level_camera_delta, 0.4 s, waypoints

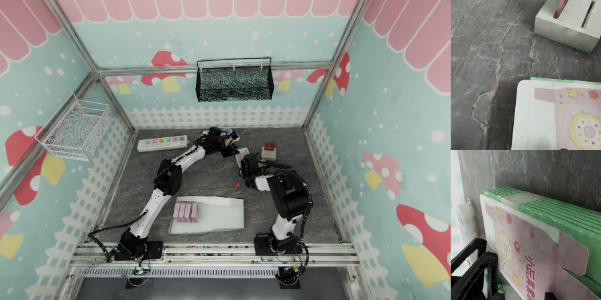R 85 869 564, -16 58 80, 11 81 -57, 25. L 41 879 661, 81 54 22, 29 -5 -96, 34. Camera 922, -2 80 60, 100 2 0

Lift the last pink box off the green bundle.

R491505531498500500501 L503481501505501497501
